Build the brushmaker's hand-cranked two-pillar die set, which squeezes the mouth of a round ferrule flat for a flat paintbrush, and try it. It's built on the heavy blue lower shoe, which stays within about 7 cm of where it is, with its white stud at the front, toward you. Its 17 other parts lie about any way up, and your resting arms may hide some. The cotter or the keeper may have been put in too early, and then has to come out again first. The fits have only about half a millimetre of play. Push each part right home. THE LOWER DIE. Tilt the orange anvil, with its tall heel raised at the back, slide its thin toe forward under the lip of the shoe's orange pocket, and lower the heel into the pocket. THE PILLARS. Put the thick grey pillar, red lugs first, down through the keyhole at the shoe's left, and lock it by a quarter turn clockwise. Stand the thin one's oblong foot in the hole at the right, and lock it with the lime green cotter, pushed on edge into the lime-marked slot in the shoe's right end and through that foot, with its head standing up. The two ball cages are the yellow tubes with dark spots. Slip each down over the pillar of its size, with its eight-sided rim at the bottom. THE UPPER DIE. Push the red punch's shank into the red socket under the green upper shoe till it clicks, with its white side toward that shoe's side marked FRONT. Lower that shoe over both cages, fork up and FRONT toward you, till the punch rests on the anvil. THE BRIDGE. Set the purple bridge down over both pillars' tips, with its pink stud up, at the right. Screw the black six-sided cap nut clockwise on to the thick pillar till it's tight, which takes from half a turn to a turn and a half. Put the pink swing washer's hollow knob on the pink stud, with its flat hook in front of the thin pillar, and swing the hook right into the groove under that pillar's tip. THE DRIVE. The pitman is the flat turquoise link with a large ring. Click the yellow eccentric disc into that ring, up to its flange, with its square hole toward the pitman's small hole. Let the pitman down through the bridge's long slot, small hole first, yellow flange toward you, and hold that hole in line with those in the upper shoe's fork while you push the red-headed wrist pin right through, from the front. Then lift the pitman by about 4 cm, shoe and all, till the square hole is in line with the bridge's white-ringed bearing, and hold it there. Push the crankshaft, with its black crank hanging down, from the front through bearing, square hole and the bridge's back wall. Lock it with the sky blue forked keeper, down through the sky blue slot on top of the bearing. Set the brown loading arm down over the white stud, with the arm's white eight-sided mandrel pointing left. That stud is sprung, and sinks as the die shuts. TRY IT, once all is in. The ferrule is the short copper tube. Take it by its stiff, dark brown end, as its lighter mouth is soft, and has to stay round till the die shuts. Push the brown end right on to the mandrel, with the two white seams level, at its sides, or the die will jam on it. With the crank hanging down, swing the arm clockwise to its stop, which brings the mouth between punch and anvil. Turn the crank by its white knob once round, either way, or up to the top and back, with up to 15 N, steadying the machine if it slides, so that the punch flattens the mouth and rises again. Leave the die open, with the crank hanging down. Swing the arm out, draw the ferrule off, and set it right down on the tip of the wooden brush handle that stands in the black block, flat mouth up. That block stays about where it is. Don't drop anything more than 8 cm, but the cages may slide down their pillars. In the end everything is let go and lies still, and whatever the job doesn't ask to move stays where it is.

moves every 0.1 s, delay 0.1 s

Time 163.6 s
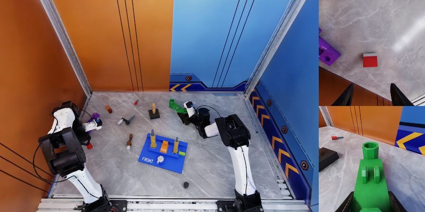C549 R534714422438526574576500564046 L400698358498600501561502421057

L500497502
hold
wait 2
L500501498496497502500
L500502495492495504500
L502503495486493508500
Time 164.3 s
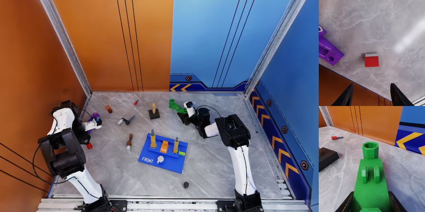C549 R534714422438526574576500564046 L400697359498600503561503421057

L503504496480491511500
L506507501476491516500
L507509501473491519500
L508507501476492521500
L507504501479494522500
